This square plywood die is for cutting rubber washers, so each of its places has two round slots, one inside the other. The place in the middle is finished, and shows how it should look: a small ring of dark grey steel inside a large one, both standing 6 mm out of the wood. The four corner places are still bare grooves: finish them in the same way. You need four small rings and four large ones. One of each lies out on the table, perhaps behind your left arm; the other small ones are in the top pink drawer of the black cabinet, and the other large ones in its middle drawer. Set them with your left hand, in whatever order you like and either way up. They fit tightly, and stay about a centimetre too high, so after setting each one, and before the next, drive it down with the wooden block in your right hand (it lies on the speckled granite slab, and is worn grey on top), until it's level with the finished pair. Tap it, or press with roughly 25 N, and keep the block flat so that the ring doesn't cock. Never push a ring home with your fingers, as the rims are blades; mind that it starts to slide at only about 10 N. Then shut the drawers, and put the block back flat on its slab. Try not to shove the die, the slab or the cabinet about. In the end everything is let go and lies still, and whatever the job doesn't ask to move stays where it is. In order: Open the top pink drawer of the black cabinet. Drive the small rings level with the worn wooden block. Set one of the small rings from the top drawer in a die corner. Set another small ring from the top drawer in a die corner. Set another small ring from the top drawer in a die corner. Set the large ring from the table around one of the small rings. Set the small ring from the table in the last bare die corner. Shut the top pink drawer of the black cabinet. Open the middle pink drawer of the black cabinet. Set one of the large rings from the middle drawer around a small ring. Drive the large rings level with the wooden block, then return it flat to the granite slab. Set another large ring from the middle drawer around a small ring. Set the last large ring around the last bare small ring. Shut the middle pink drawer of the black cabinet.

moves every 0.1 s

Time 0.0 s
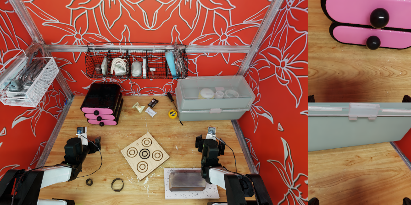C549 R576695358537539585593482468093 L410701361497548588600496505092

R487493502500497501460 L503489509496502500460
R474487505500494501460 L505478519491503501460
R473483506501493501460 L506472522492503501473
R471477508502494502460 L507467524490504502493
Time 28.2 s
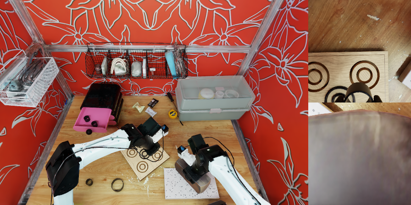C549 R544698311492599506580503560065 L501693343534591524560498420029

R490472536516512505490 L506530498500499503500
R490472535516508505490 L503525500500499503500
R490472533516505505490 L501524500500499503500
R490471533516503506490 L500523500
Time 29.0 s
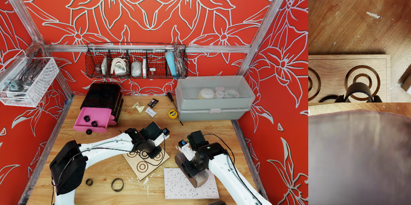C549 R542693317490598515585500553065 L503700343534591525561499421029

R495486515509500503490 L499522499499500503500
R498493507505500502490 L499519499499500503500
R499497502 L499517498499500503500
L498517498499500503500
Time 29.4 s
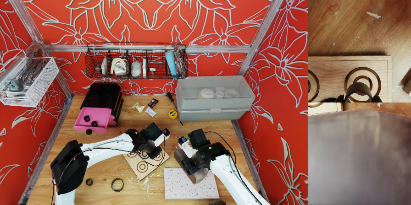C549 R541691319489597520585499552065 L503701343535590525561499421029

L498517498499500504500
L498517497499500504500
L498514498499500503500
L498508498
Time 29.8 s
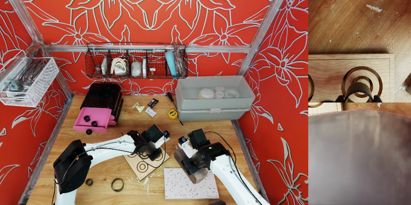C549 R541691319489597520585499552065 L503705342532592524561500420029

L499502501
hold
hold
hold
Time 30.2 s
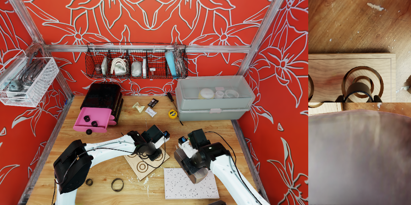C549 R541691319489597520585499552065 L503705342532592524561500421029

hold
L501501499
L502503498
L502504498
L501506497
L500507497
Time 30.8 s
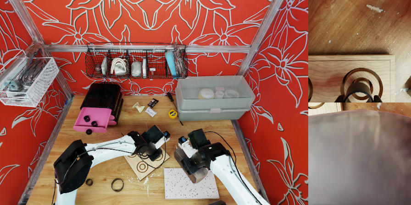C549 R541691320489597521585499552065 L503706342533591525561500421029

L500507497
L500507498
L500507498
L500507498
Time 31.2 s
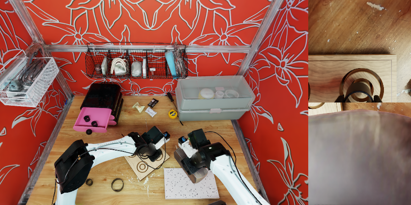C549 R541691320489597521585499552065 L503707342532591525561500421029

L500507498
L500507498
L500507498
L500505498
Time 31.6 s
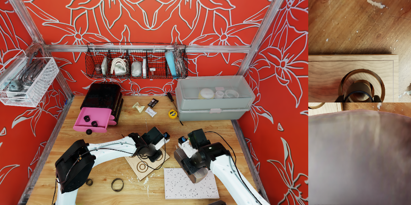C549 R541691320488597520585499552065 L503709342532591525561500421029

L500504498
L500503498
L500503498
L499503498
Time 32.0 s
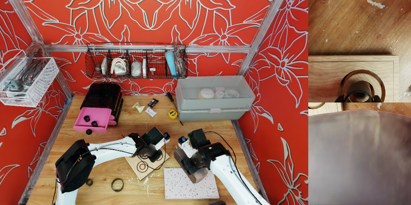C549 R541691320488597520585499552065 L503709342533591525561500421029

L499503498
L500502498
L500501499
hold
